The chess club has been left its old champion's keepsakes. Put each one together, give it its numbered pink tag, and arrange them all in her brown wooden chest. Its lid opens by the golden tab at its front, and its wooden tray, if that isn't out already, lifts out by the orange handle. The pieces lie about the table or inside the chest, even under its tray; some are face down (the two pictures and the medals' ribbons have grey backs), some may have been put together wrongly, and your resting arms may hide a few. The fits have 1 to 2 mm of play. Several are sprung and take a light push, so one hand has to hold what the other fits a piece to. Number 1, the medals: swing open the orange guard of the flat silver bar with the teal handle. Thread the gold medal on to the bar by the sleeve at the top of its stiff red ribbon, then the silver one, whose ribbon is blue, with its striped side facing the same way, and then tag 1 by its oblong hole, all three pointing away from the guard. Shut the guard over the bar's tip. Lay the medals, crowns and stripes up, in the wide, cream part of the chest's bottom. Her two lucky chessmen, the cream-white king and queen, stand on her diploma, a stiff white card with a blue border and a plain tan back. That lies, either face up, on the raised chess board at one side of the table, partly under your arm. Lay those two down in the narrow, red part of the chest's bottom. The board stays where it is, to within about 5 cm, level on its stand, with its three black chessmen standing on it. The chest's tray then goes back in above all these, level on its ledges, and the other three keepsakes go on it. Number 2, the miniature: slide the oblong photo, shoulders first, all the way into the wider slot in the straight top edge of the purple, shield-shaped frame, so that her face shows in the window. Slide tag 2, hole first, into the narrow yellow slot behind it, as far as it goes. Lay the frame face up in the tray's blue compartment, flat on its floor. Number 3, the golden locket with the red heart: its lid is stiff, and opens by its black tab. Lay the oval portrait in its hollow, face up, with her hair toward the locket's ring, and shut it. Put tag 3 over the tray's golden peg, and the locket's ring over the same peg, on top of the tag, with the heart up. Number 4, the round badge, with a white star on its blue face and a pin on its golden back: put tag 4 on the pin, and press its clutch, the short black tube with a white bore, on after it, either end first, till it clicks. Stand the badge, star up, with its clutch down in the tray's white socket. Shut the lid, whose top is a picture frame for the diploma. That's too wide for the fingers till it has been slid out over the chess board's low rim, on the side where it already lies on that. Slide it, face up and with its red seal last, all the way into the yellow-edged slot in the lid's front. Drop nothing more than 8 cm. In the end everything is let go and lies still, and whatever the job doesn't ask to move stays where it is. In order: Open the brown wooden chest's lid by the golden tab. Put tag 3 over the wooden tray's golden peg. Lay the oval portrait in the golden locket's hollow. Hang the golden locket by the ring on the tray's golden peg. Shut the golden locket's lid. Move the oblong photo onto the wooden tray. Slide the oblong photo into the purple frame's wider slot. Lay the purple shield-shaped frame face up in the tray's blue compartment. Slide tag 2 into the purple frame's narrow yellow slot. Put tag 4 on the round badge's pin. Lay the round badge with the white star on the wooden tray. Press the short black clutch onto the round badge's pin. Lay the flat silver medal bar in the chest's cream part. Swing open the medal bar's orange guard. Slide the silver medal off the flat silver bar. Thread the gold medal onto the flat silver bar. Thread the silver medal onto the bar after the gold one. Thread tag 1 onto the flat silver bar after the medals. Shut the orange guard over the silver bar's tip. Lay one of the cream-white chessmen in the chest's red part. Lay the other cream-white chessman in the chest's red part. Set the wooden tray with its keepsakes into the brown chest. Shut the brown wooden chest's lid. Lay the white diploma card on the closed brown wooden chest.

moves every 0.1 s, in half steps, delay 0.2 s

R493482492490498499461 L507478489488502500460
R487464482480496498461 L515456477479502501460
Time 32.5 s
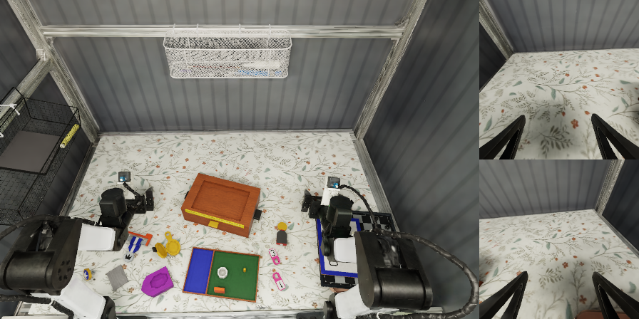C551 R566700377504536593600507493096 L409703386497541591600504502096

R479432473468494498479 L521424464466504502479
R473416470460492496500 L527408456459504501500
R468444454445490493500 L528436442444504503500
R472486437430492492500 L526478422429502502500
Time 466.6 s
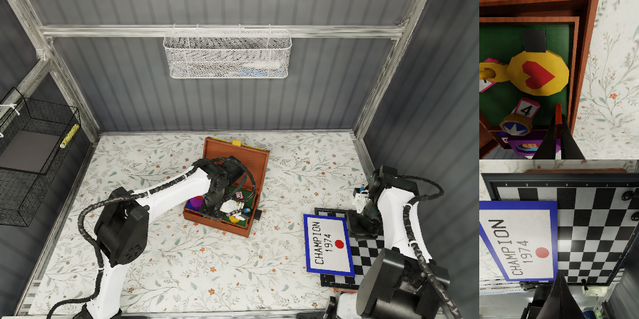C551 R582692332499600499599501489000 L478707362495599512469510406008

L519498493
L512498497
L507500500
L507504500500498493493
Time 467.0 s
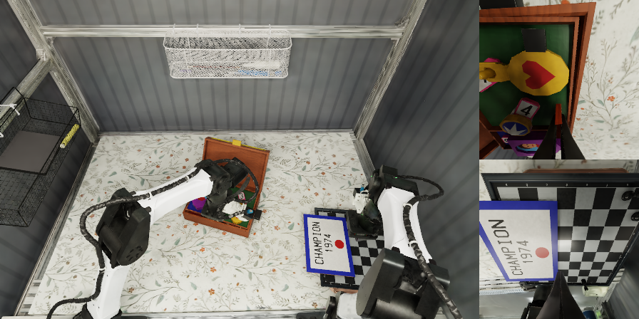C551 R582692332499600499599501489000 L480706361494599513469511406008

L507508500499498491493
L504512500499500487493
L504516500497500483493
L502512492498502485493
L499508487497502488493
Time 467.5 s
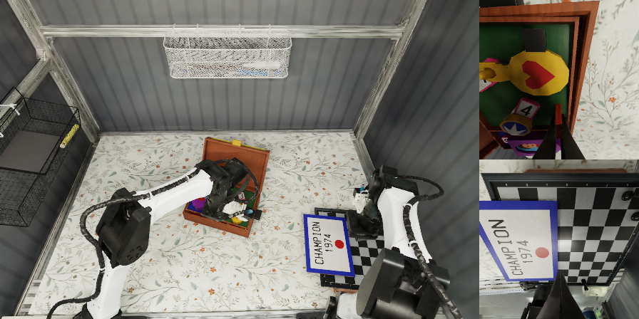C551 R582692332499600499599501489000 L480708361497599513469511406008

L494504482499502491493
L489500478499500494493
L491496480
L491494485
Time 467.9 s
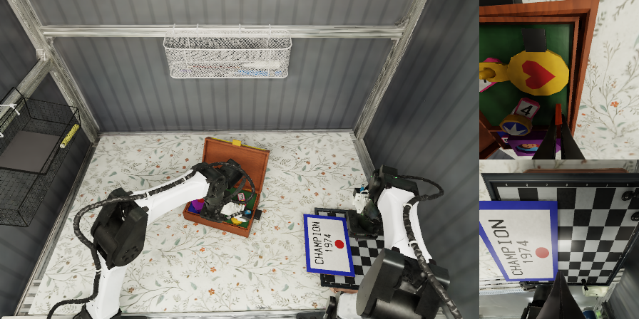C551 R582692332499600499599501489000 L479709361501599513470513406008

L492494486495500499493
L491494485493500500493
L492494486489502502493
L494494490486502504493
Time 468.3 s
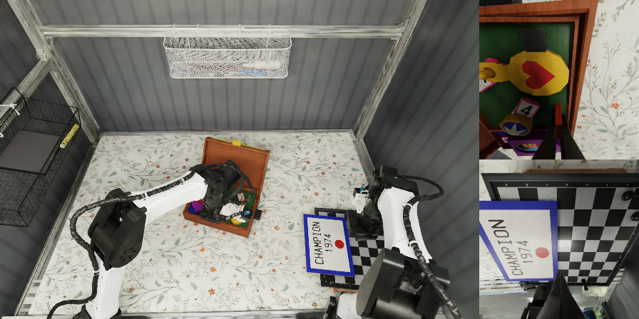C551 R582692332499600499599501489000 L479709360502599513470513405008

L496496493481500504493
L497500495478500506493
L498514497479500508493
L497524499481500507493
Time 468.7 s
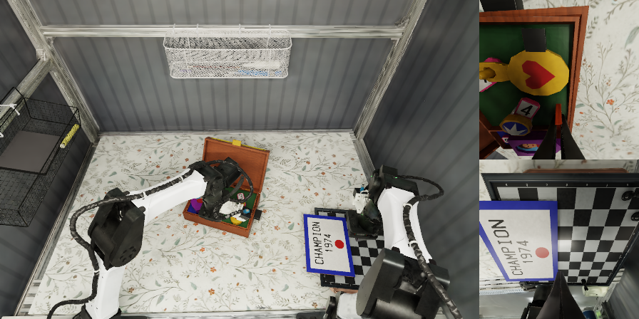C551 R582692332499600499599501489000 L479707360502600509470509405008

L499524503485500506493
L500522507489500504493
L501518506492500502493
L500514504494500501493
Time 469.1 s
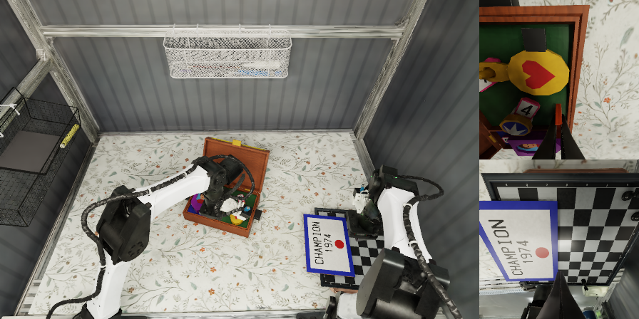C551 R582692332499600499599501489000 L479709360500600503470502405008

L501512506
L501512506
L501512506
L501510506
L500510504
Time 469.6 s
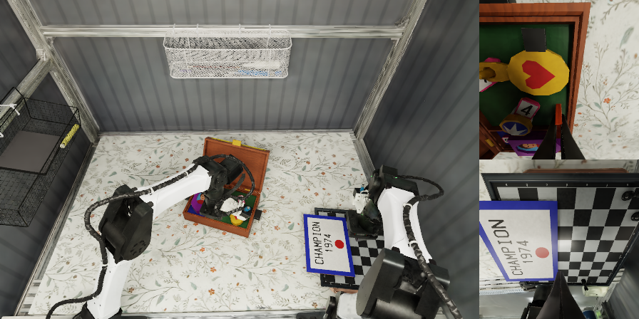C551 R582692332499600499599501489000 L479709360500600501469501405008

L499506503
L499506503
L499506503
L499506503
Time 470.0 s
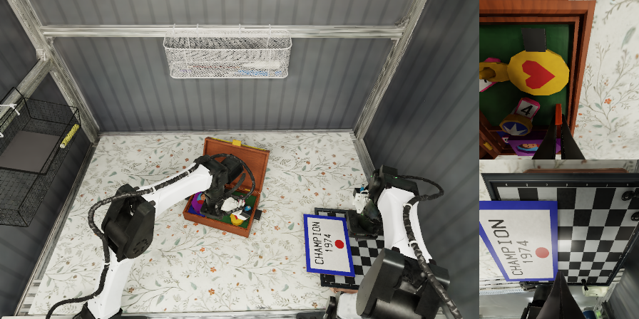C551 R582692332499600499599501489000 L479710361499600500470500405008

L499504503
L501506502
L500504500
L500504500
L500504500
L500504500
L500504500
L500504500
L500504500
L499504498
L499504498
L499504498
L497504499
L497504499
L499504498499500503514
L499504498499500503514
L499502498500500500512
L498492497
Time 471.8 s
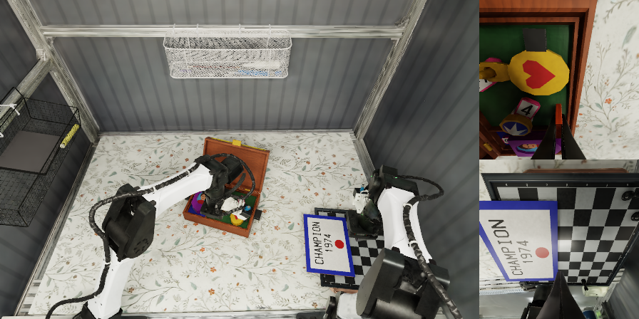C551 R582692332499600499599501489000 L480711361499600500470499405020

L500486496
L500484496
L500472496
L500460496
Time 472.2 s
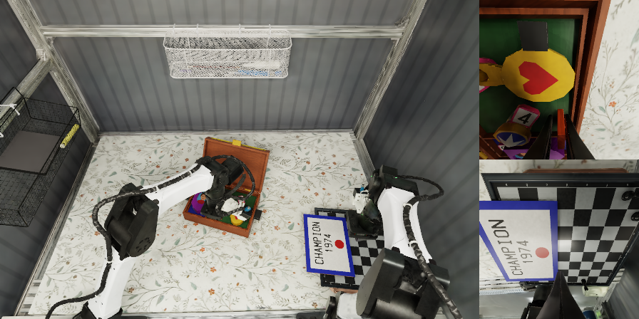C551 R582692332499600499599501489000 L479713361498600499470499405020

L502442499
L503422505503498498500
L507414517509486488500
L508420525511474479500
L510424533514462473500
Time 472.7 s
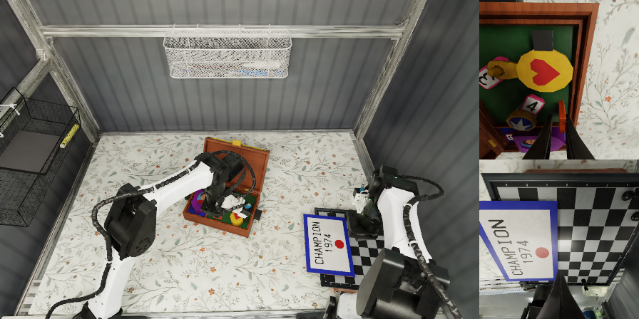C551 R582692332499600499599501489000 L480706362499600500470500405020

L518422545518456468500
L525420550521454464500
L532420553523454461500
L533422555523452461500
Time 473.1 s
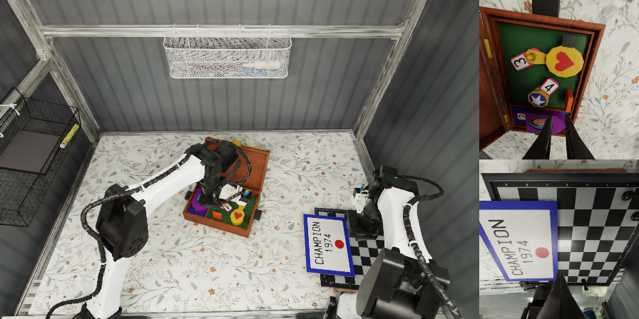C551 R582692332499600499599501489000 L480699367508599506488507401020

L532422558523452461500
L529428557522452459500
L529430557522452459500
L527432558522452459500
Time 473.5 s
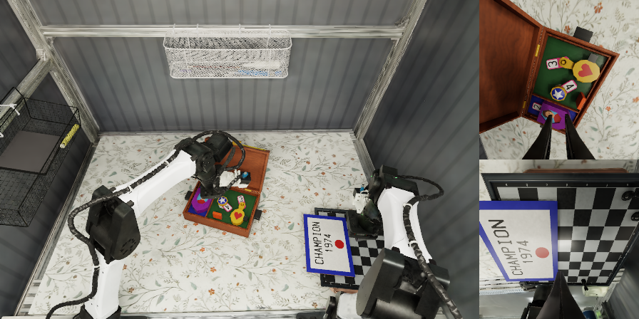C551 R582692332499600499599501489000 L483691373520596517510515402020

L527434558523452461500
L528436560524452458500
L527438561525450460500
L524436565527450459500
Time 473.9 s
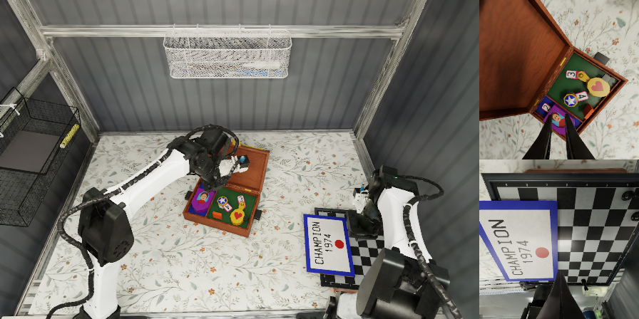C551 R582692332499600499599501489000 L485686379529591529533519408020

L525432569529450459500
L523432570529448459500
L522430573531448458500
L523432570533448457500
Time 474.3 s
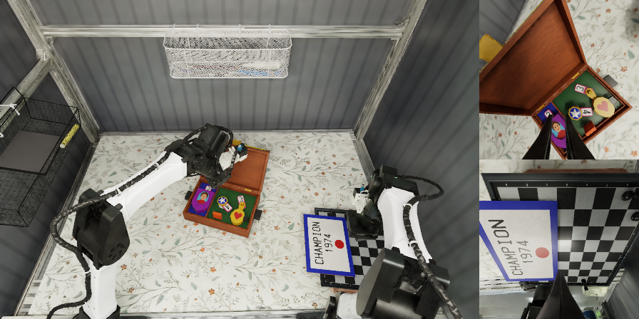C551 R582692332499600499599501489000 L488683386534584542555518418020

L522432568533448457500
L523428570535448456500
L523424570535450456500
L523432554530462464500
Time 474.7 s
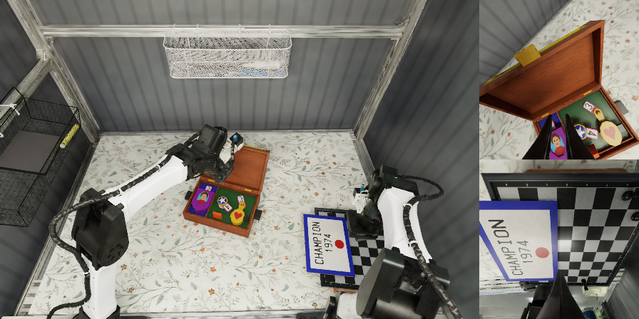C551 R582692332499600499599501489000 L488681394533576556574516435020

L522440550527464468500
L519450547526466469500
L518456545524466470500
L516466539521474476500
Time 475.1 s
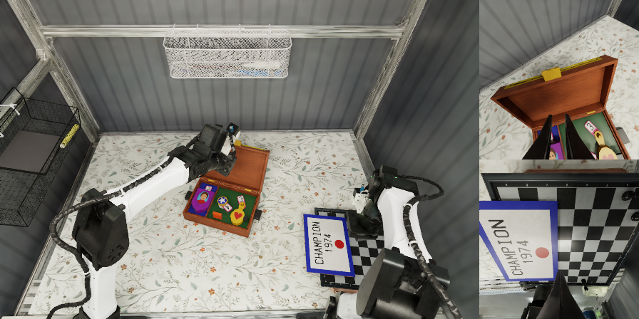C551 R582692332499600499599501489000 L490676399531567567585511449020

L516474535518476480500
L516480535518478480500
L517484536518476480500
L518484538518476480500
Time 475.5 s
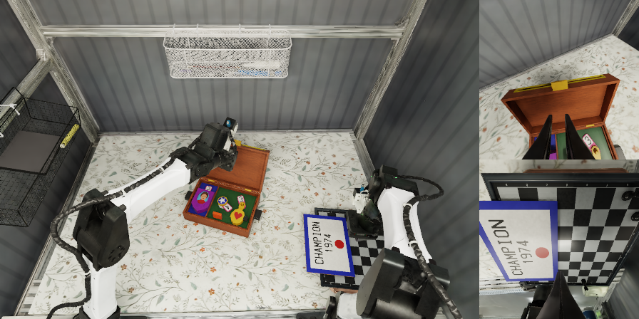C551 R582692332499600499599501489000 L491673402529561574591507459020

L517484536517476481500
L516482530516482484500
L514476524515486486500
L515468521515490486500
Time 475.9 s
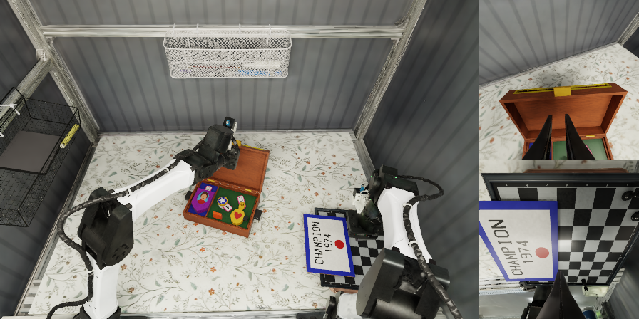C551 R582692332499600499599501489000 L491675405525558577594504466020

L514470520514492489500
L516470519514494489500
L515474517513496490500
L510478513509496492500
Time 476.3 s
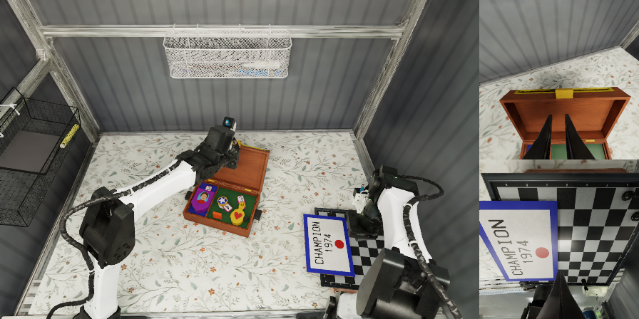C551 R582692332499600499599501489000 L492674406525556579595502469020

L506480510506498494500
L503486505
L501494502
hold
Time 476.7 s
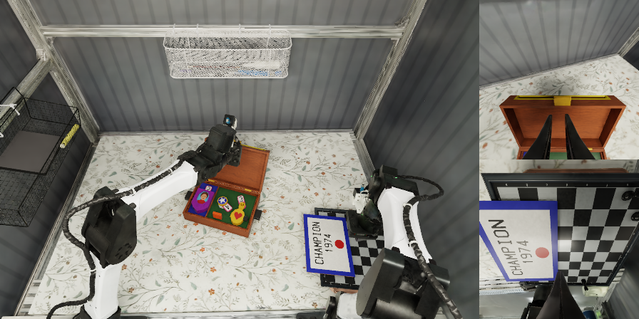C551 R582692332499600499599501489000 L493671408525551582596500471020

L499504498
L499504498
L499504498
L499506498
L499506498
L499504498
L499504498
L499504498
L499504498
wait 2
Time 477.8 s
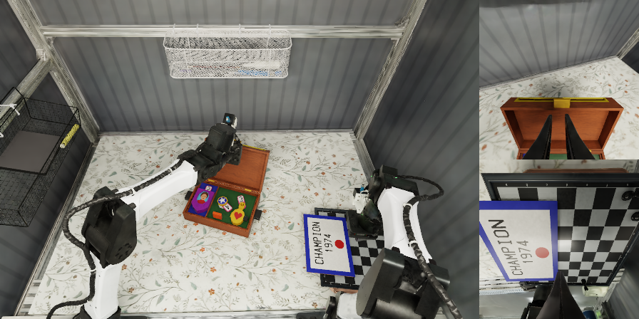C551 R582692332499600499599501489000 L493671408525551582596500471020

hold
hold
hold
L500500500500500500533
L500500500500500500534
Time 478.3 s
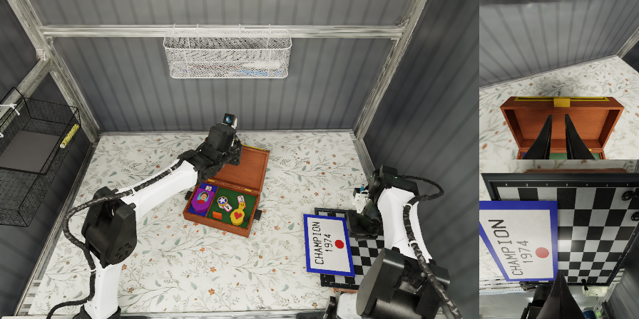C551 R582692332499600499599501489000 L493671408525552582596500470020

L500500500500500500518
hold
hold
hold
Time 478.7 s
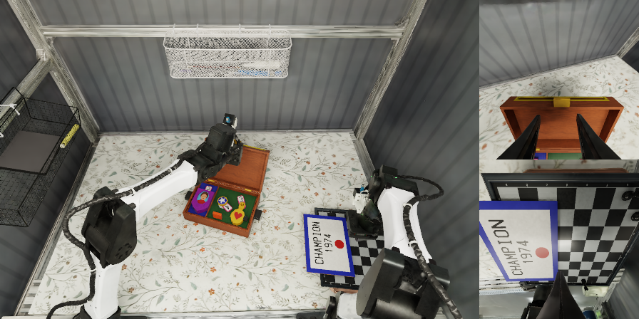C551 R582692332499600499599501489000 L493671408525552582596500470054

L509506511
L514512520501502497500
L514512520
L511514519
L514502520
L512496521504502495500
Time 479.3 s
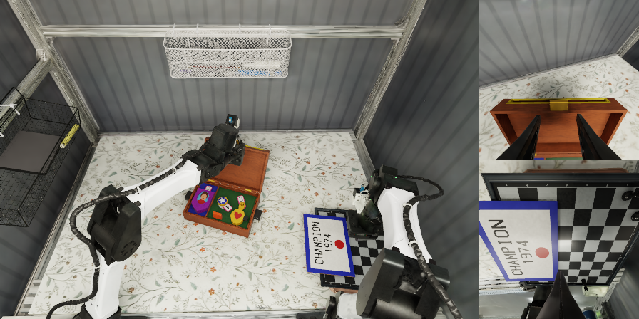C551 R582692332499600499599501489000 L495675409526553581595500469054

L508496518
L504498519
L503498521
L503498524
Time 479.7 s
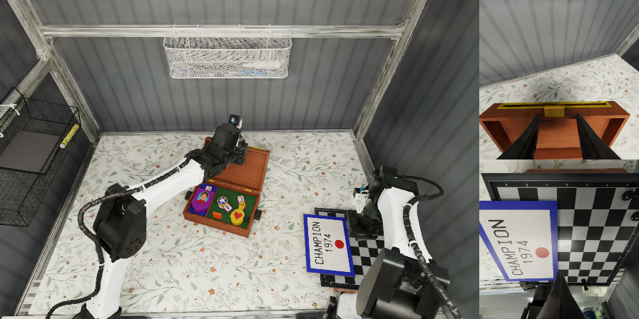C551 R582692332499600499599501489000 L498676411527553580595499468054

L501498521
L498498515
L496498509
L496498509
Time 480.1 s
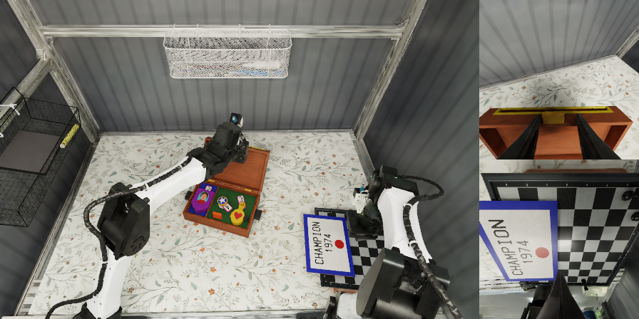C551 R582692332499600499599501489000 L498676413528552581595498468054

L498498508
L498498508
L497498506
L499498505
L498498504
hold
